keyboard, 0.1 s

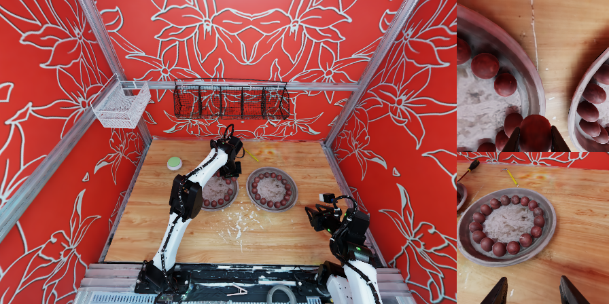R 356 730 336, -26 47 84, 96 7 26, 47. L 30 777 521, 20 97 10, 98 -21 3, 29. Camera 861, 0 75 66, 100 -1 0

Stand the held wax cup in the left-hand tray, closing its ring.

R> k1 e1 x1 L> f2 w1 j1 x6
